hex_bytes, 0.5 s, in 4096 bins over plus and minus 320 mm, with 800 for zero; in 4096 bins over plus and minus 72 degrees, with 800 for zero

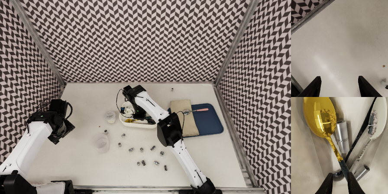R -30 828 523, 14 99 7, 12 -9 99, 22. L -423 724 364, -32 92 22, 60 1 80, 58. Camera 877, -1 77 64, 100 1 0

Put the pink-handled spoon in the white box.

7FC8047ED7F7806805C1C800800800800800800585
